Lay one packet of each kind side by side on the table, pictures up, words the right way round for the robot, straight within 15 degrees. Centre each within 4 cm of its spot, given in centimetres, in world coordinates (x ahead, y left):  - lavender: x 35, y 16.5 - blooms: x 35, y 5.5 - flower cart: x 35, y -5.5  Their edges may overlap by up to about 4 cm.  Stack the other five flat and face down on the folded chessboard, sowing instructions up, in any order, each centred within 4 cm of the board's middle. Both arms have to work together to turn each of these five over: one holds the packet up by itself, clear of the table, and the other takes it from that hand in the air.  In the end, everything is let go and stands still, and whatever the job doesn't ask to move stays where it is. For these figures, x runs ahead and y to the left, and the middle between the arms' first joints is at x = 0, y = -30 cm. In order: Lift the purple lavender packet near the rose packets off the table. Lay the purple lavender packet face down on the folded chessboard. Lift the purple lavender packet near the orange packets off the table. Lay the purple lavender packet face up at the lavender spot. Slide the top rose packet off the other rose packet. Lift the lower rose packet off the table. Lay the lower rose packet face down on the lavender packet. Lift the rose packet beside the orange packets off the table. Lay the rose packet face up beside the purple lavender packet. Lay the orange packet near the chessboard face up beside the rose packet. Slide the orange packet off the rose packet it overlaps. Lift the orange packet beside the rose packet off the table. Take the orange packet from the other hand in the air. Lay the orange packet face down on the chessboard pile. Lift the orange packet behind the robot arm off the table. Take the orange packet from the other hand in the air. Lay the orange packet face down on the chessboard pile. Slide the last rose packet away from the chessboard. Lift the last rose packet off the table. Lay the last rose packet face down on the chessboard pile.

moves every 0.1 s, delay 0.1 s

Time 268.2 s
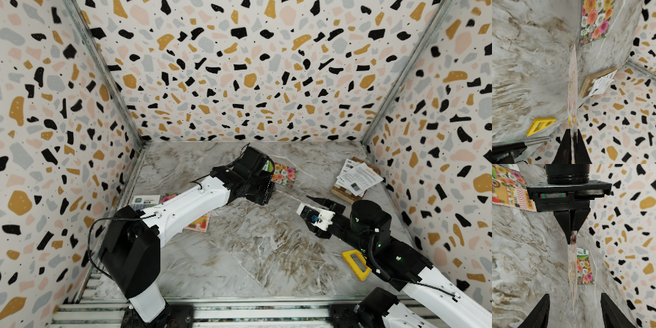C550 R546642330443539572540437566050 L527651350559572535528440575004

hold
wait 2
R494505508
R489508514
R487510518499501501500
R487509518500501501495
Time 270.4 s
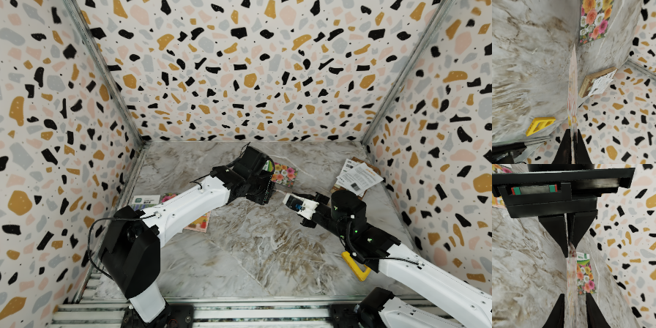C550 R539647340443539573542437566021 L527651350559572535528440575004

hold
R499500500500500500491
R500500500500500500491
R500500500500500500488
R500500500500500500490
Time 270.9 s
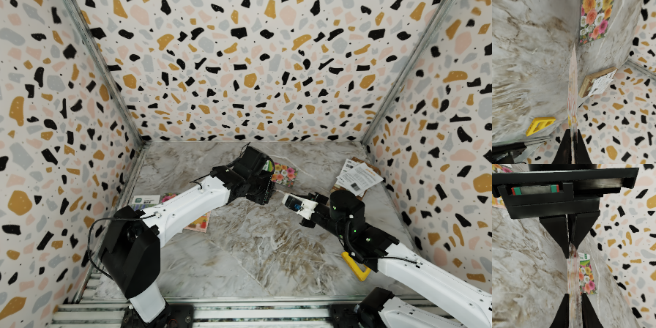C550 R539648340443539573542437566010 L527651350559572535528440575004

R500500500500500500494
R500501500500500500495
R500500500500500500495
R500500500500500500495
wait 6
L500501499499499499537
L500501499499499499537
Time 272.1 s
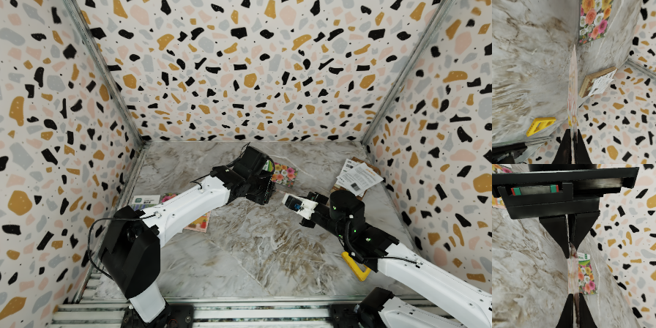C550 R539648340443539573542437566006 L527651351559572535529440575009

L500501499500500500524
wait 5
L495496497
L490491494
L483480489
L477470484
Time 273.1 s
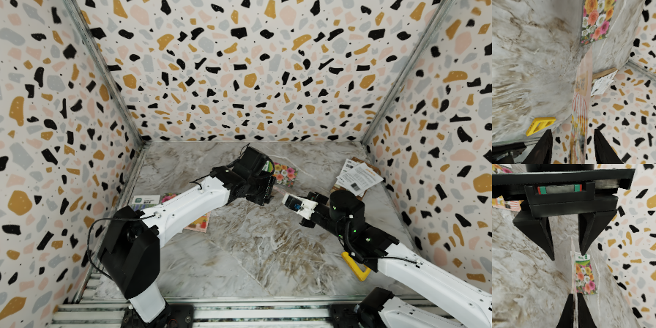C550 R539648340443539573542437566005 L527651350559573535528441576039

R507499510503502498496 L481473487
R513498520506505497496 L486485492
R521498530509508494496 L493498495
R526497536511510493496 L496503497
R525495533512510493496 L496502498
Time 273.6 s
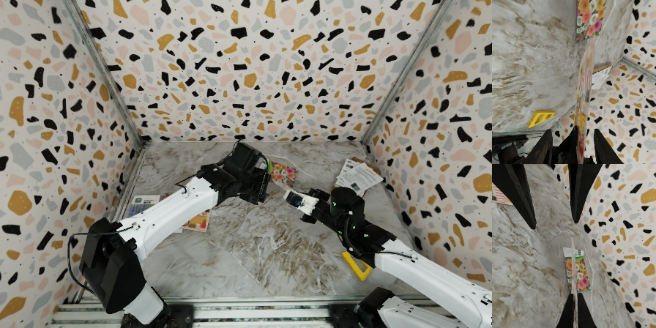C550 R543649346449538577543434561005 L522644347560571536527439574039

R527493533513510492496 L497501499
R529493533513510491496
R530494531512510491496
R532496530511510491496
R534495528511510490496
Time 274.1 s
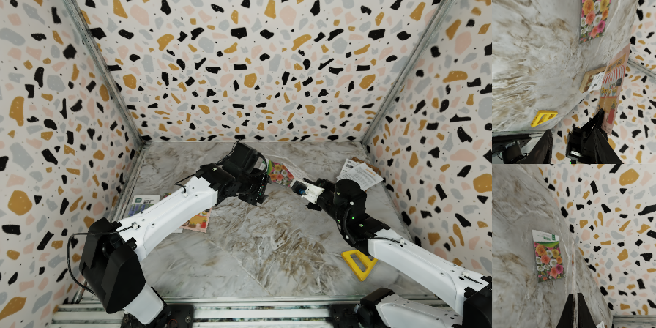C550 R554649359464532588544423546005 L521644346560572535529440575039

R534496527510510490496
R535498525509511489496
R537499524509511489496
R537498523508511489496
R539499521508511489496
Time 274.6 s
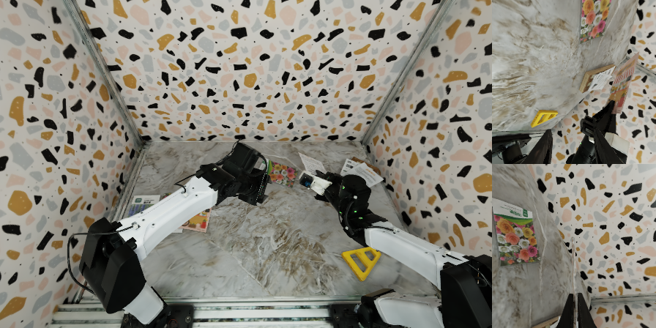C550 R567651369480527594539414533005 L521644346560572535529440575039

R540501520507511488496
R540501518507511489496
R542504516506512488496
R543504514506512488496
R542505512505511488496
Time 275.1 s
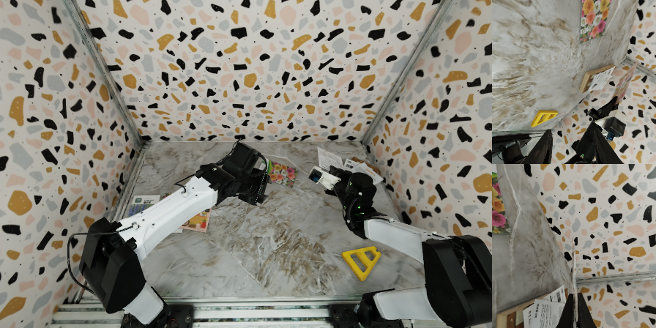C550 R583654376498523597532408522005 L521644346560572535529440575039

R543508509503512488496
R543511507503512488496
R542512506502511488496
R542517503501511488496
R541519500500511488496
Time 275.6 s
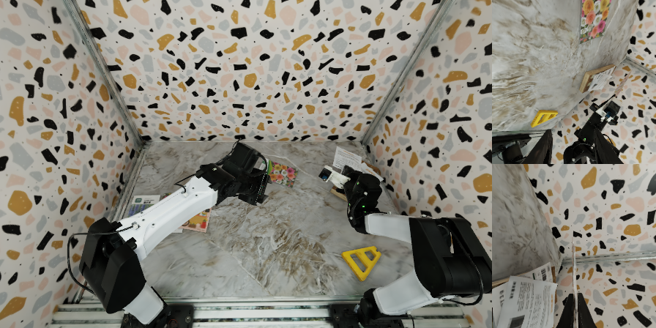C550 R600659380516520597522404516005 L521644346560572535529440575039

R539520498499510489496
R535523496498509490496
R530526494497508491496
R519528493497505494496
R509529493498503496496
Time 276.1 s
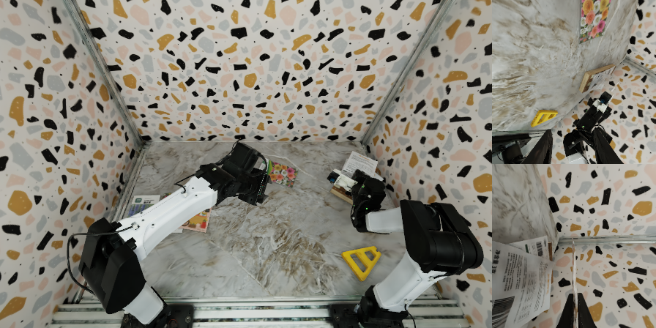C550 R613667381530518594513402515005 L521644346560572535529440575039

R504526493499502498496
R502523494
R502519494495501502514
R502517494490500506508
R502518494486500510517
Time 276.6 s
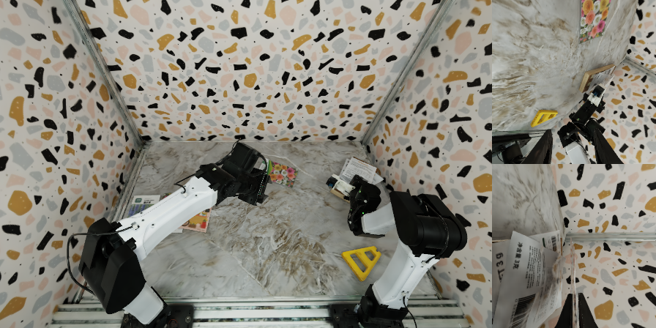C550 R615675380532520593512402517011 L521644346560572535529440575039

R501517495484500513509
R501517496483500515517
R499521495481500516511
R489521481484500512506
R478518468487499509500
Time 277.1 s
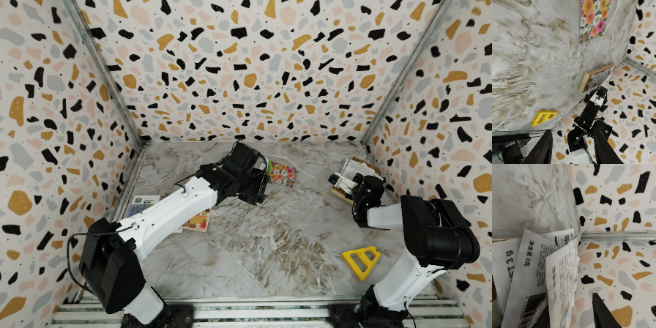C550 R616677381529537588524408530034 L521644346560572535529440575039

R481515469491500506500
R480506470493500504500
R484498473495501502500
R489498475495501502500
R493495480496501502500
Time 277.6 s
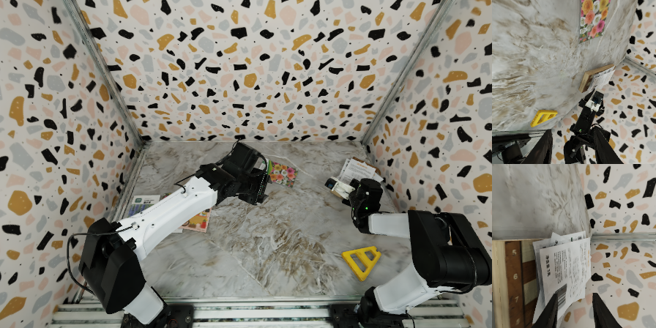C550 R609675373526542587528411535034 L521644346560572535529440575039

R498498483494502502500
R498499483493502501500
R498498485494501501500
R498499488495501501500
R499500490495501501500
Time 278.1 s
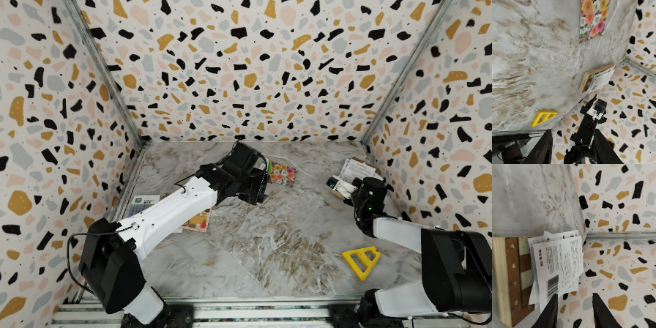C550 R607669370526543587529411535034 L521644346560572535529440575039

R499499491495501501500
R498496492497500501500
R498493493
R498495494
R498498495
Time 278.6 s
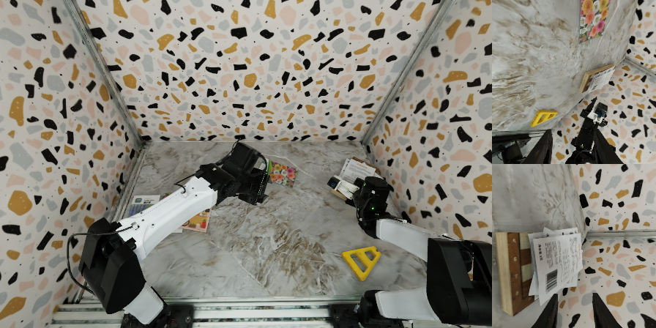C550 R608667368527544586529411536034 L521644346560572535529440575039

R498501496497500501500
R498502496
R498501497
R498500497
R499500498
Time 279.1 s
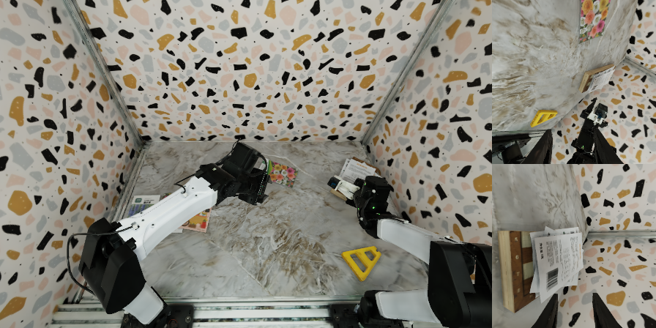C550 R607667367526546585529412538034 L521644346560572535529440575039

hold
hold
hold
hold
hold
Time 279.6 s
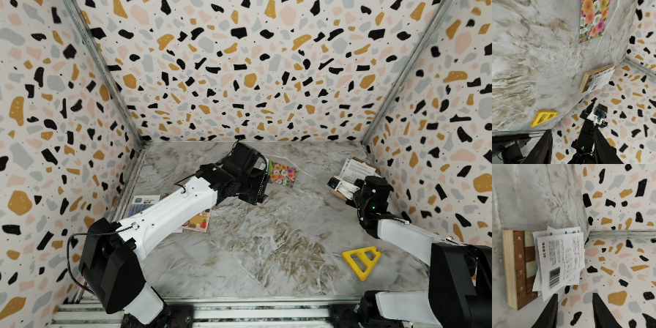C550 R607667367526547584530413539034 L521644346560572535529440575039

hold
R495497505500502504536 L490494500502500501500
R491495510500504509536 L479488500504500502500
R485495516500506513519 L466485501508501505500
R484502517498508516500 L458487501511502508500
R486512513496508516500 L461494501510503510500
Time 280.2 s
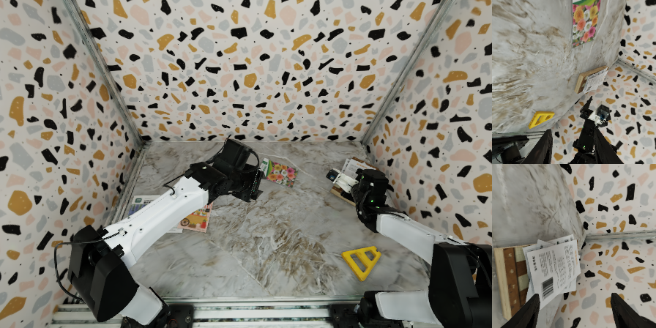C550 R604662370525545586536414535070 L517640347560570539527437573039

R485517511494510517500 L461500502511504512500
R482517512494511518500 L459503504512505514500
R484515511495510515500 L466505502510504513500
R483515511495511516500 L464502502511504514500
R482518510495513517500 L462501501512505515500
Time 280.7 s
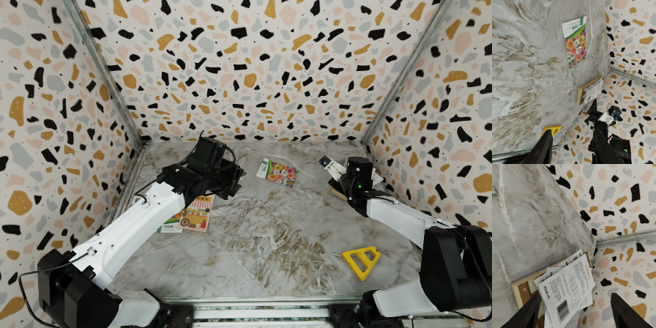C550 R594661378522551583557424532070 L499636349553568550535429561039

R485517509495511515500 L467503501510504514500
R481518510495513516500 L470503500509504513500
R478519510495515518500 L474504498508504513500
R470520513495517519500 L482506497505504510500
R466521512495518520500 L488505499503502507500
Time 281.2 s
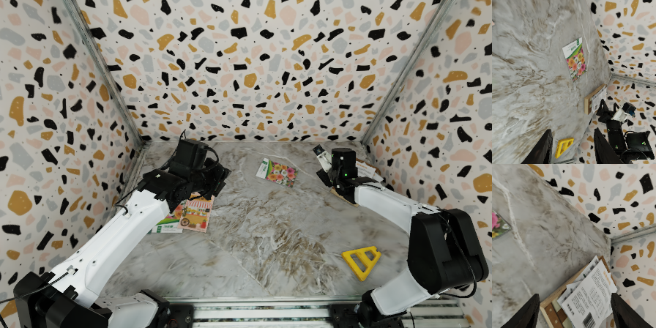C550 R584662385521557580576439524070 L487635350546567558545426550039

R467524509495520520500 L497505499500502505500
R468525507495521520500 L498507499499502504500
R468527504495522519500 L499507499499502504500
R467528503495522518500 L499506499499501503500
R480525500495518512500 L499506499499501503500
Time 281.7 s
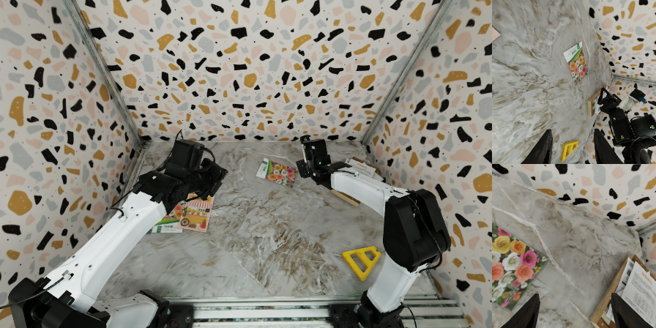C550 R566664391520563575592462508070 L486634350544567559548426547039

R480526498496518511500 L499505499
R478527497496519511500 L500505500
R482525498497516508500 L501504500
R475528496497516508500 L501503500
R475529494497518508500 L501503500
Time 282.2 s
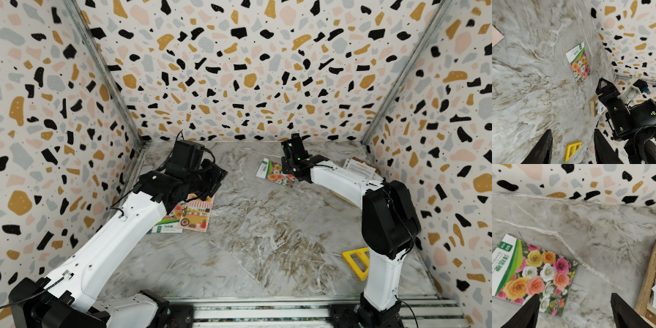C550 R552668393521567571597479491070 L485635349543568559550428547039

R480527496498517507500 L500502500
R480529493498516506500
R486529491498515505500
R487528493499515504500
R489527493499513503500
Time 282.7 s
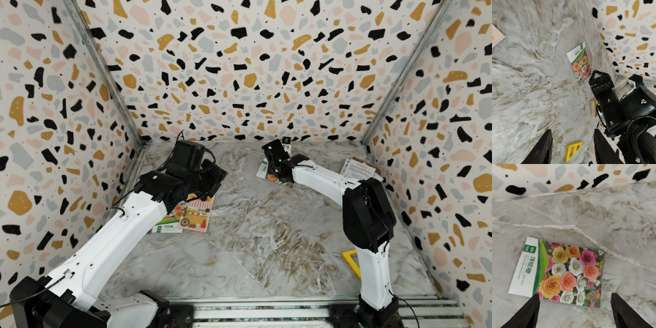C550 R540672392523569569597493475070 L485636349543569559550428548039

R495524494498510500500
R499523494498508499500
R502522495498507498500
R502522496498507497500
R500522496498506497500
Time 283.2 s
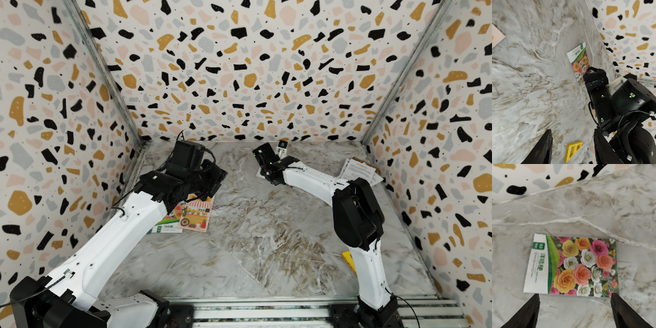C550 R535675391524570568594500466070 L485636349543569558550428548039

R500522496498505497500
R501522495498505496500
R501522495498505496500
R503521496497504495500
R505519496497503495500
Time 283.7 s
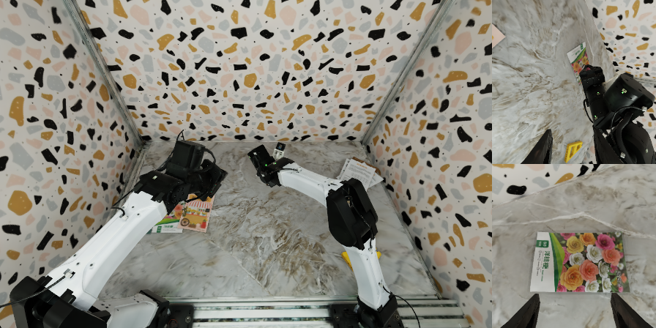C550 R532677391525569567592503462070 L485636349543569558550428548039

R508517497497502494500
R509517497497502494500
R509517497497501494500
R508517497497501494500
R508516497497501494500
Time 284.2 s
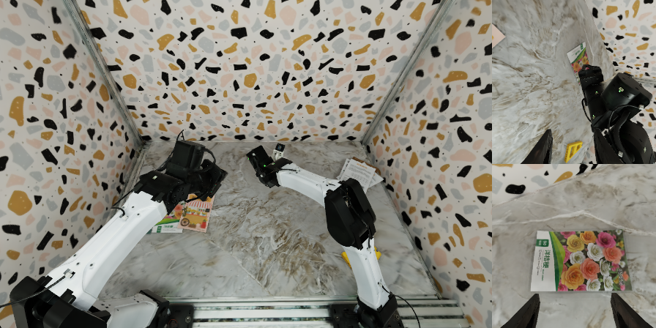C550 R531678391526569567592503461070 L485636349543569558550428548039

R507513497497501495500
R505507497498500497500
R503502498
hold
hold
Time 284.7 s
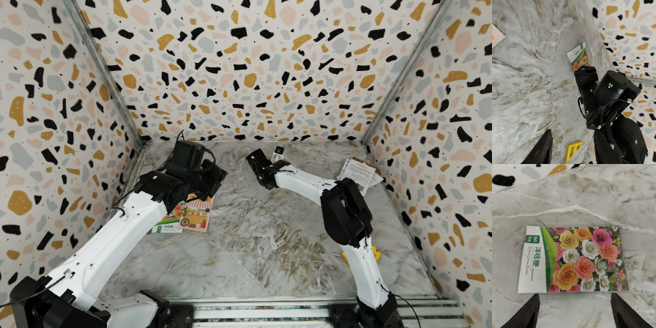C550 R533682390530570565591498460070 L485636349543569558550428548039

hold
R500497501
R499496501
R499496501
R498496501
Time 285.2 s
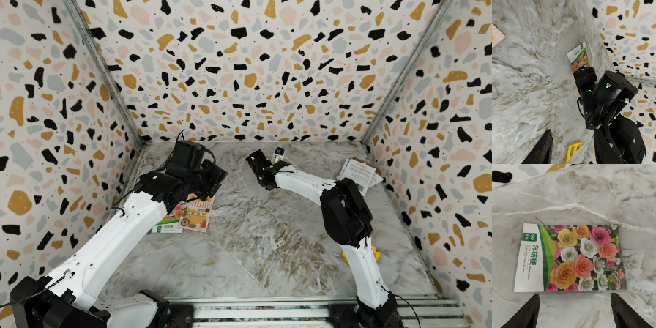C550 R533683389530570565592497460070 L485636349543569558550428548039

R501497514
R504498527
R506498539
R512505545
R514512541496499500500
R515516537495498500500
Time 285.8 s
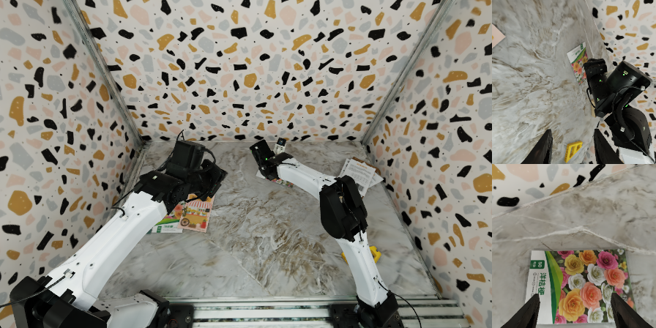C550 R536680402530567568591501458070 L485636349543569558550428548039

R515517535494496500500
R516517533495496500500
R516520530495496500500
R516524525495496500500
R508536514495496500500
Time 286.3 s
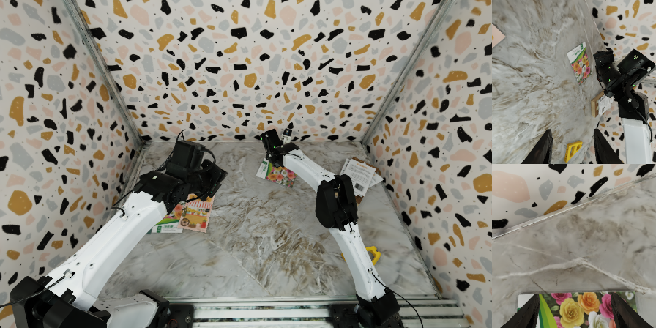C550 R544682417531568567591500458070 L485636349543569558550428548039

R501544505496497500500
R496545501497497501500
R494545501498497502500
R493534502499497502500
R492523503499498502500
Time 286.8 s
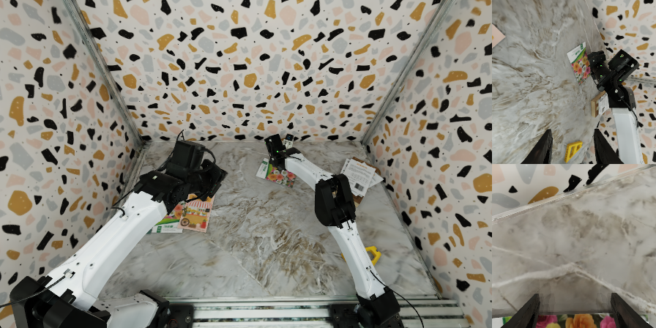C550 R548694419532569565591497459070 L485636349543569558550428548039

R492514502500498503500
R492510501500498503500
R490508496500498503500
R488508489
R482505478
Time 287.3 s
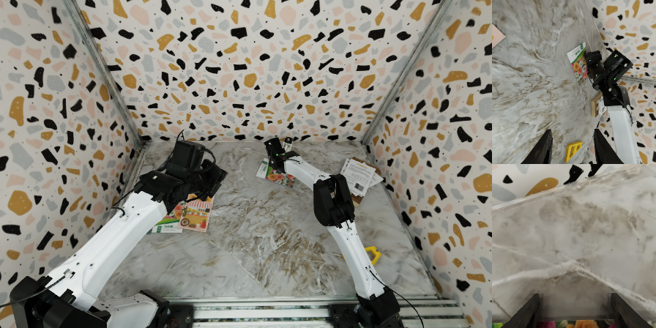C550 R548697419531569565591497459070 L485636349543569558550428548039

R477505467498498502500
R472505459497498502500
R471505458497498502500
R474505459498499502500
R477505460498500502500
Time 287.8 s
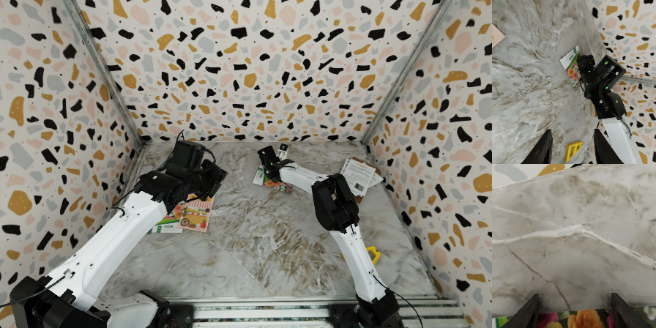C550 R541697407530568567592497461070 L485636349543569558550428548039

R479504460498501502500
R479505459497501502500
R479505458497501502500
R479505457497501502500
R480505456497501502500
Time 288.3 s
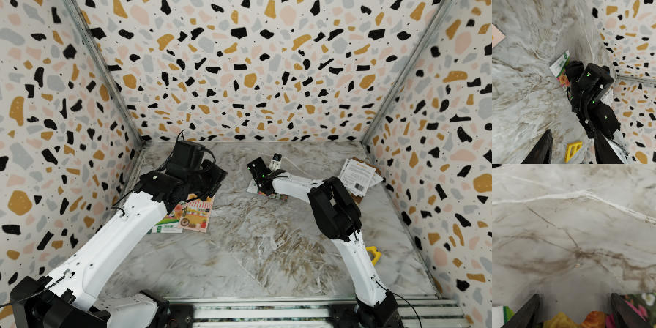C550 R533697393530568567592498461070 L485636349543569558550428548039

R481505456497501502500
R482505456496501502500
R482506456496501502500
R483506455496502501500
R483506454496502501500
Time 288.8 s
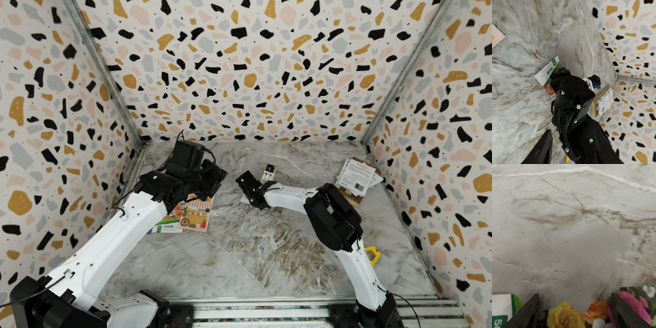C550 R525696380529567568592499462070 L485636349543569558550428548039

R484506454495502501500
R485506453495502501500
R486506453495502501500
R487507453495502501500
R487507454495502501500
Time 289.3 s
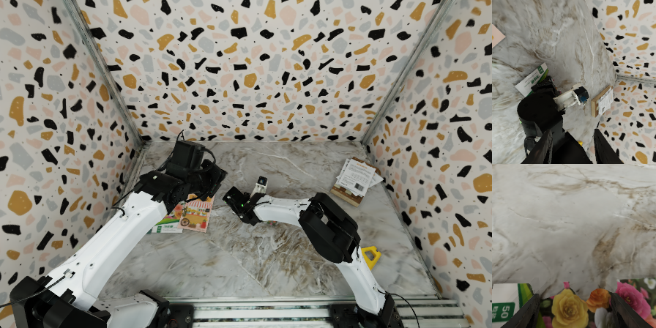C550 R516696364528566569593499462070 L485636349543569558550428548039

R489507458495502500500
R493507465494502500500
R497505473494503501500
R499502479494503501500
R503490490494502501500
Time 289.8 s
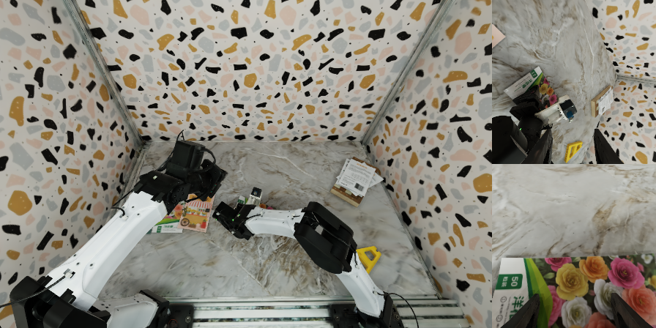C550 R511696354529566570593500462070 L485636349543569558550428548039

R505478498494501501500
R504479500495501501500
R500481500497501502500
R499486500
R500491499
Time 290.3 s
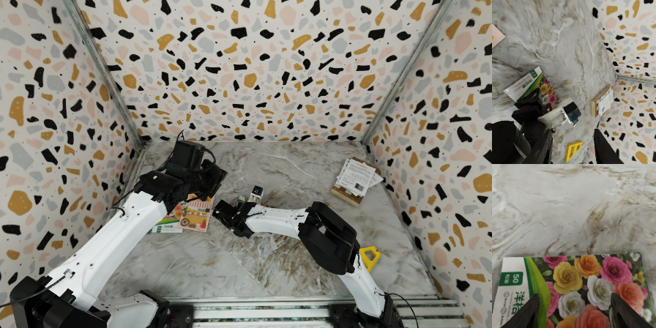C550 R512693353529568567592499461070 L485636349543569558550428548039

R499492499
R499491500
R499492500
R500493500
R500496500
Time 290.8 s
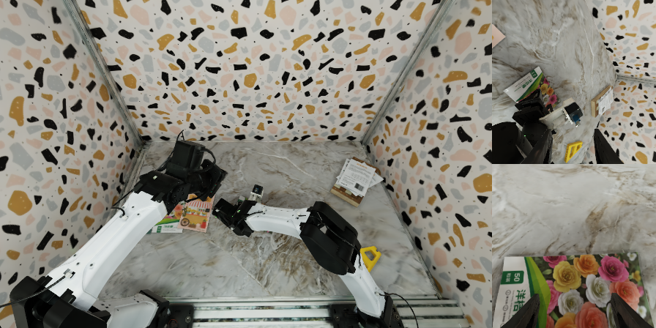C550 R512691352529569566592498461070 L485636349543569558550428548039

hold
hold
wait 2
L496506502496497500500
L492511503492495501500
L485520504486491503500
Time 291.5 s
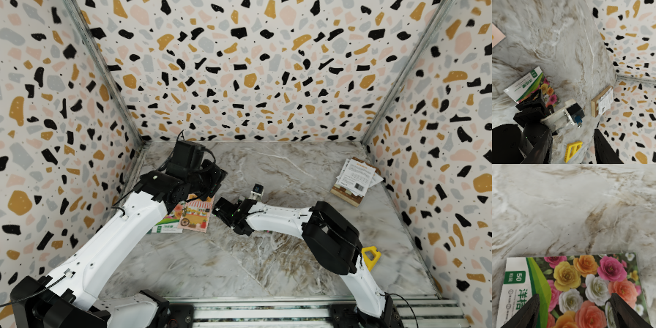C550 R512690352529570566592498461070 L485636349543569558550428548039

L479524504482488504500
L475523503481486505500
L473523500480485506500
R500502505496500500500 L471523496479485506500
R501503509492500501500 L470523494478485507500
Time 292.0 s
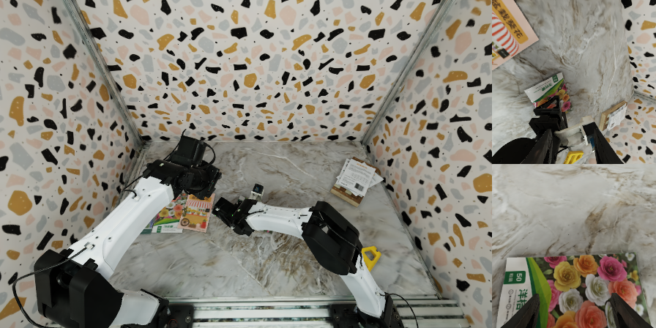C550 R512690352529570566592499461070 L479646353532582547544443569039

R502505516485499502500 L469523491477485507540
R506512517479498501500 L470523489477485507540
R508518514475497501500 L470522485477484507535
R510524509472495501500 L469521483476484508516
R510525504470494502500 L469518482476484508509
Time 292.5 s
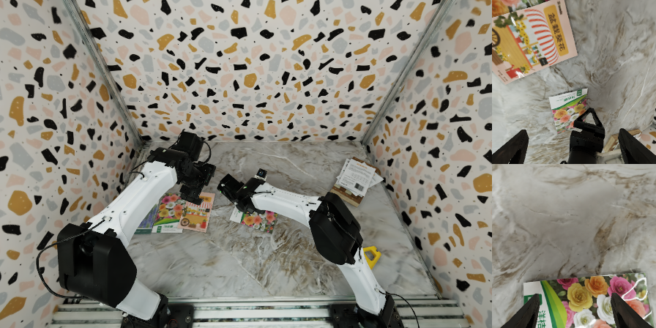C550 R512685363523580555591503458070 L469656353519594529533466588090

R510522502470493503500 L469517481476484508500
R510518501471492506500 L469516477476484509500
R511517499472492507500 L469514475475485509500
R510516495475492507500 L469512473475485509500
R506517493478493506500 L469510472474485509500
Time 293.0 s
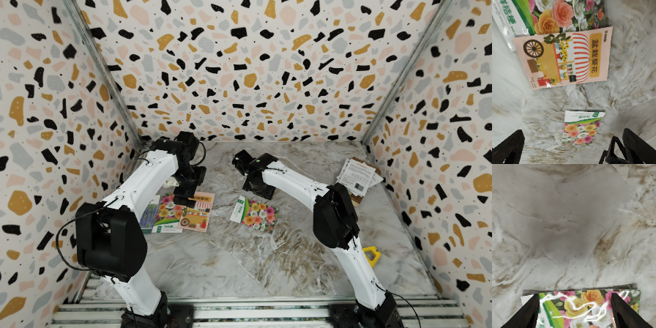C550 R517684370512594531591502459070 L460663351509599508517491598094

R502532488483493503500 L473507472477487508500
R499546487487494501500 L477504473479489508500
R498554486490494499500 L484500476484493506500
R497555489492495498500 L490497480488496505500
R496543494495496499500 L493496483491497503500
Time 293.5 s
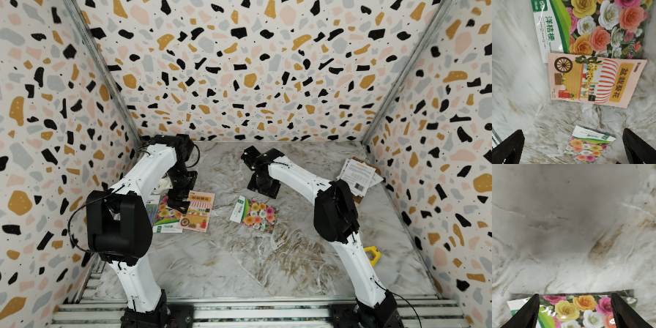C550 R520688370507598519592502461070 L453666348503600491504509600094

R495532496497497499500 L494496486492498503500
R496523494497497499500 L494497487493499503500
R496520492496497499500 L494497487493499503500
R496520485496497498500 L495498488493499502500
R494520480496497498500 L496498490494499502500
